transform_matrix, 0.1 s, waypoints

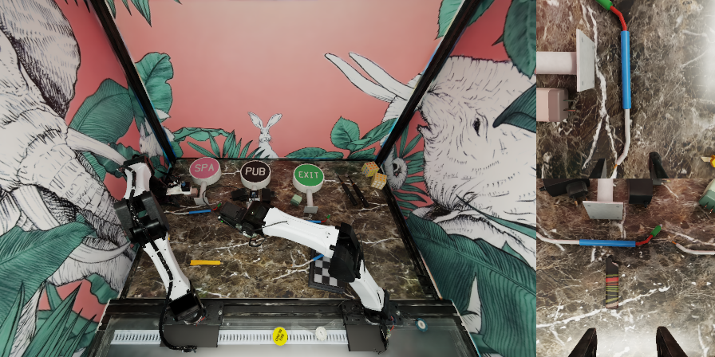R 269 97 157, 52 -4 -85, -2 -100 4, 42. L 394 441 110, 7 -33 -94, -99 -10 -4, 29. Camera -118 60 892, 64 -1 -77, 0 -100 1
right matrix: 0.853 -0.016 0.521 0.269 0.007 -0.999 -0.041 0.097 0.521 0.039 -0.853 0.157; gripper: 0.042
left matrix: 0.085 -0.994 0.069 0.394 -0.938 -0.103 -0.332 0.441 0.337 -0.036 -0.941 0.110; gripper: 0.029

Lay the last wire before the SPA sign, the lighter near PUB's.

done
